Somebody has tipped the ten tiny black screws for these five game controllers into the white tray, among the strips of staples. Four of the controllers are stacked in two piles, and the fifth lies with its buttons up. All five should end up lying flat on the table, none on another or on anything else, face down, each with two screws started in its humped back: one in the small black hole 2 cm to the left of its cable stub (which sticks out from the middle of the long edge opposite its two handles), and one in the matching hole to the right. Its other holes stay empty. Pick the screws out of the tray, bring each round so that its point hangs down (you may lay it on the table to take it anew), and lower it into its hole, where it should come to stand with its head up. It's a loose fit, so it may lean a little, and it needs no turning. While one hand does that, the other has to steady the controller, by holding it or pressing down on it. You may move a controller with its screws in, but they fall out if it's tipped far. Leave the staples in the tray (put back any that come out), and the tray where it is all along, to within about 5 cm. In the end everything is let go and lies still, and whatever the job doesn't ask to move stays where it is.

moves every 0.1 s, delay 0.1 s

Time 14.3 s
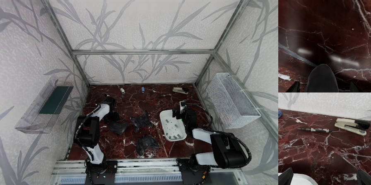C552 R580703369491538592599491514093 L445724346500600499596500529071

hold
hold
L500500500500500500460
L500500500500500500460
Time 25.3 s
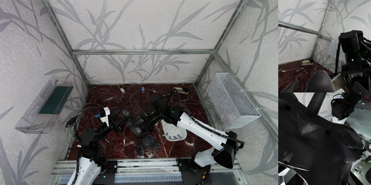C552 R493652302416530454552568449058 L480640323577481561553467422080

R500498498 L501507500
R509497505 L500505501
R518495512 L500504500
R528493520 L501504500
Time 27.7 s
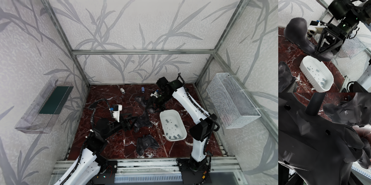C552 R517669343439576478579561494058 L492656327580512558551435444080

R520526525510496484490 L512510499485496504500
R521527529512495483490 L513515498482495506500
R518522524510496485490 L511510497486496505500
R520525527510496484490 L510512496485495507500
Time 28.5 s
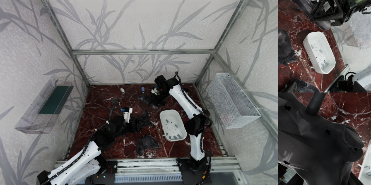C552 R524680358460591493591540513058 L502669322576542550561427469080

R517521529511496485490 L506513491489495510500
R520524531512496484490 L504516489489494513500
R522525535513496482490 L502519486489493516500
R519522530511497485490 L502514488491495513500
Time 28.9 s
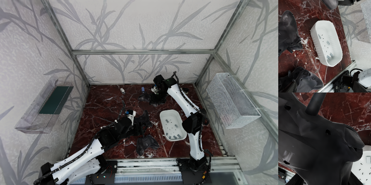C552 R527685366471596503593528522058 L506676318569557544570431480080

R518530532510497484490 L498515488493494514500
R517533533510497484490 L495516487494494516500
R517535532510497485490 L497514486495495516500
R513544529507498486490 L495513485496495518500
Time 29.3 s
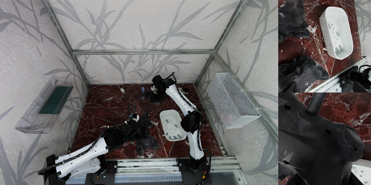C552 R530690375481597513594515529058 L508682312560570539579441486080

R510549525505499488490 L491513486498494519500
R506549524505500490490 L490513485499494519500
R504551522504501492490 L488512485501494520500
R501550522504501493490 L485511486502494521500
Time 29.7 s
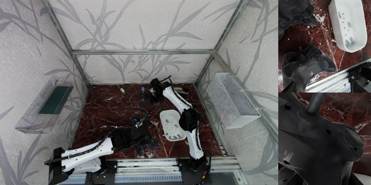C552 R531703380488598516594506533058 L509687305547581536588454489080

R500548521504501494490 L485509488504495521500
R502543516504501495490 L482507487507496523500
R505538510503502495490 L480507485510497526500
R505530506502502496490 L479505484514498527500
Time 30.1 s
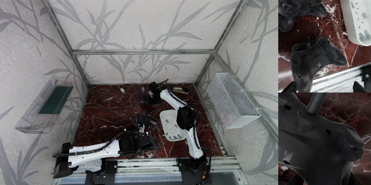C552 R530715384490598518594504533058 L508690298532588537595471488080

R505525507502502496490 L477503486517499527500
R505519506502502496490 L477500496515497520500
R506517504501502495490 L479502503513497515500
R507516502500502495490 L481504508511496511500
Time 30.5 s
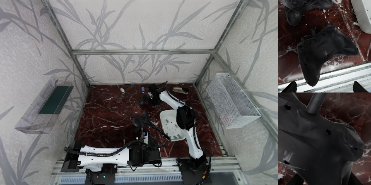C552 R530720386489597520594504533058 L507693291516588544598491483080

R507516501500502495490 L485507507510498510500
R508516500499502495490 L485510504509499510500
R508516500499502495490 L485511504508499510500
R508515500499502495490 L487509504508499508500
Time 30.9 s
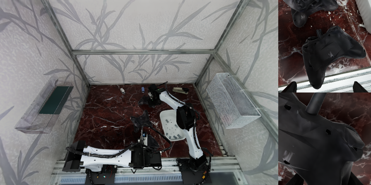C552 R530721386489597520594504534058 L505695291512587548599496484080

R508515500499502495490 L489508505507500508500
R508516499499502495490 L489509504507500508500
R508515499499502495490 L489506505507500507500
R508515499499502495490 L489504505507500507500
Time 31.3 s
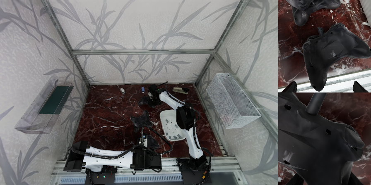C552 R530721386489597521594504534058 L505698290510586550599498483080

R508513500499502495490 L490501506506499506500
R507512500499502495490 L490500506506499506500
R507511500499502495490 L490500506506499506500
R505508500499502496490 L490500506506500506500
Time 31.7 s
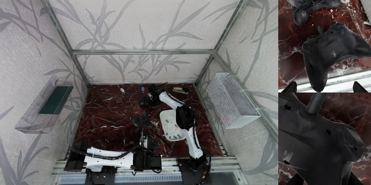C552 R530723386491597520594502533058 L505699290510586551599499484080

R503503500 L489500505505500506500
L490500504503500505500
R500497500 L493500502502500504500
R499497499 L496500501
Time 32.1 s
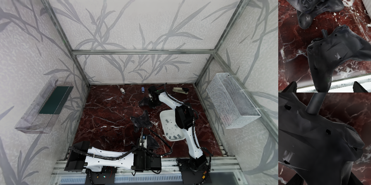C552 R532725386494598520595499532058 L503698292506584554599503484080

R499497499
R499497499
R499497500
R499497500
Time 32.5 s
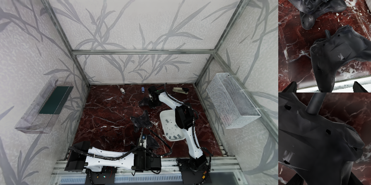C552 R532725386494598520595499532058 L502699292505583555599505484080

R498497501
R498497501
R498497501
hold
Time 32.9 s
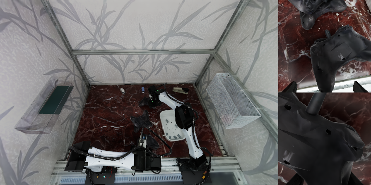C552 R532725386494598520595499532058 L502699292505583555599505484080

hold
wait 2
R499501500 L501515499
R499502500 L501530499500499499500
R499502500 L500530499
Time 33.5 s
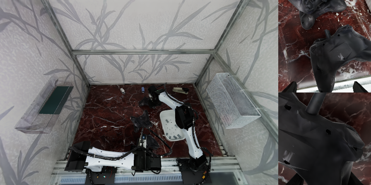C552 R532725386494598520595499532058 L501700292504583555599506484080

R499502500 L503531500
L507530501500500495500
R499502501500500501516 L507527501500500495500
R499502501500500501516 L506522502500500496500
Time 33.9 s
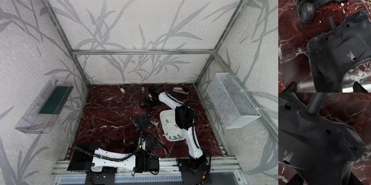C552 R531725386494598520595499532058 L500711292503583555598507484080

R499502501500500501514 L509510502500500496490
R500502499 L507504502501500497490
R501502498 L504502501501500498494
R501502498 L502502502
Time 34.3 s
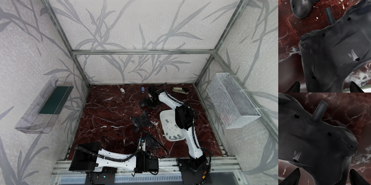C552 R531725387493598521595500532072 L501714292505583555599505484071

R502502498 L501502502
R502502498 L500502502
R502489498 L500501502
R502476498 L500501502
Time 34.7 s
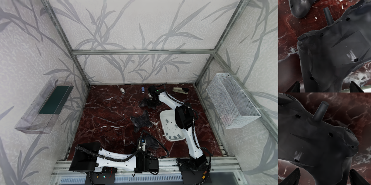C552 R531724387493598521595500532072 L502715292506583555599504484071

R502464498
R502457498
R504469495 L499500500500500500460
R505481492 L499500500500500500460
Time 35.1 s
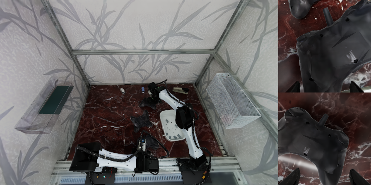C552 R530715388492597522595501532072 L502715292506583556599504484062

R506493490497500498500 L499500500500500501460
R505494492 L499500500500500501460
R503494495 L499500500500500501460
R506480490
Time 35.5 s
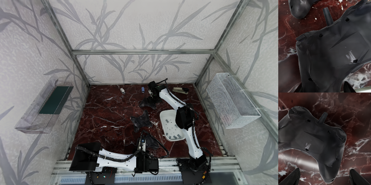C552 R530714387493598520595500532072 L502715292506583556599504484053

R509466485
R510456483500501500500
R514455477501503500493 L499485500500501501490
R517463471500504500493 L499470500500502501490
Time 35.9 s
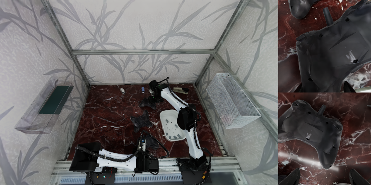C552 R532707384493598520595500532071 L502715292506583556599504484053

R520471467499505499500 L500456500499503500490
R524485463498506499492 L505446500499505496490
R525494463498507499492 L504443501499508495490
R525501464499507499495 L501449502499509497490
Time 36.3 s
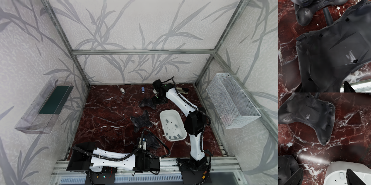C552 R538698372494598518596501528061 L502705292506583556598506481053

R523501470501508500491 L498461504499512499490
R523501472502508500491 L499471505499515499490
R523501475503509500495 L500477506498516498490
R524501474503509500492 L502480506498518497490
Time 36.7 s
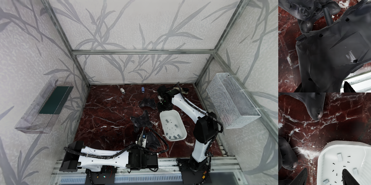C552 R546699359496599514598501522050 L500695294510583555595508470053

R525502473503509500492 L503484506498519496490
R525503472502509499500 L505488504499520496490
R526504472502509499492 L508488504499520494490
R526505471501508499492 L512488504498521493490
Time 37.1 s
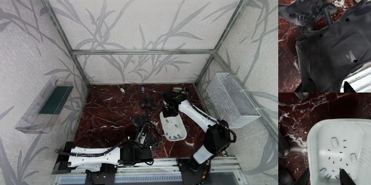C552 R553699348496599515599502514041 L497692296515585551588512455053

R526506471501508499495 L513487505498520492490
R526508471501508499491 L514486504498521491490
R526510470500509498492 L516486504499522490490
R525511470500509498500 L517486503499522490490
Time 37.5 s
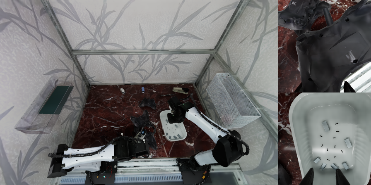C552 R561700337497599514600502507029 L495693299521586546579512440053

R520523478500508498500 L518485504499523489490
R515534486500507498500 L519484504499524488490
R511539493499506498500 L519483504500522488490
R506527501501505498500 L520482504500525487490
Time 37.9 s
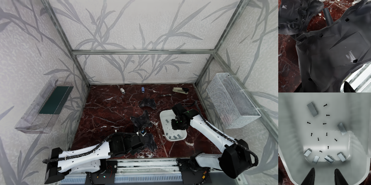C552 R567707327499599512600501500028 L493693301526588538568511427053

R503513506503503499500 L521481506500528487490
R502506508503502499500 L520481508500530486490
R503506505 L521479507501532486490
R504506502 L522478506501534485490
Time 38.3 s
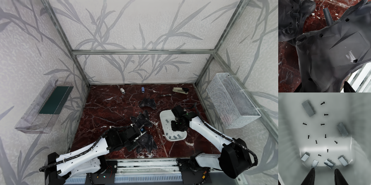C552 R567710328498599514600502497028 L491694304532590528553508415053

R505506501 L523477506502535485490
R504506500 L523477507502536485490
R503505500 L524475507502536485490
R502503500 L523472507502536484490
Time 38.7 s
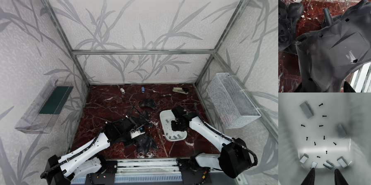C552 R568711328499599514600501497028 L490695307538591515530504405053

L522471507503536484490
L520472507502536484490
L519474506502536485490
L517476505501535485490
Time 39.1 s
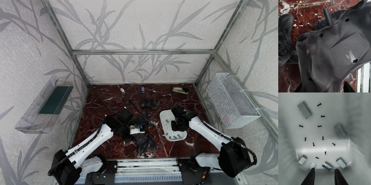C552 R568712328500599514600500496028 L490694311541591501502500400053

L516477504501535485490
L514477503500534485490
L513477503500533485490
L513478503499531485490
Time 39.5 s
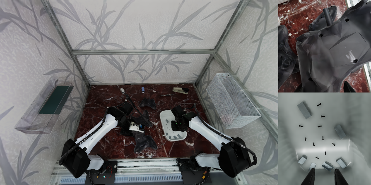C552 R568712328500599514600500496028 L490693315540591488473499404053

L511479500498528486490
L511481498497523486490
L510481497497522487490
L510481497496521487490
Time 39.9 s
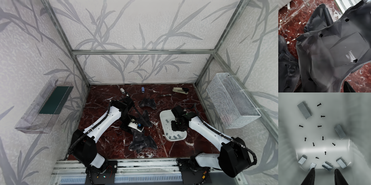C552 R568712328500599514600500496028 L489692318537590477449499414053

L510481498496519488490
L510483495496513488490
L510483492496507489490
L510483491495503489490
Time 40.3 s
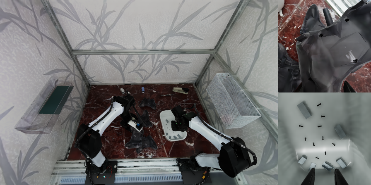C552 R568712328500599514600500496028 L489692320534590471435500424053

L511483492495501490490
L512484494496500490490
L512484494496499490490
L512486494495498490490
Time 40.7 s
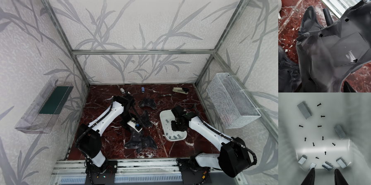C552 R568712328500599514600500496028 L489691319534589470433500426053

L510488494496498491490
L509491495496499493490
L507493496498499495490
L505495498499500496490
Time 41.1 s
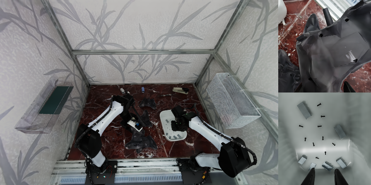C552 R568712328500599514600500496028 L491689319539586467434501425053

L502497499
L501498499
hold
hold
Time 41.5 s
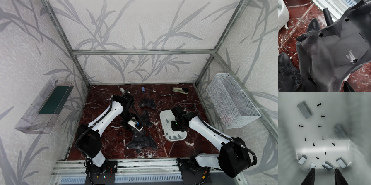C552 R568712328500599514600500496028 L492688318541584466434502425053

hold
R499511503502500501500
R499519505505500502500
R499521506505499502500
R498518509506499502500
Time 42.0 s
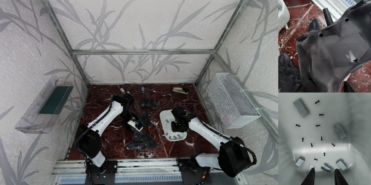C552 R569715327500599513600500496028 L492687318542585466434503425053

R495513513506499503500
R495512511505499502500
R496511509504499502500
R496510507504499502500
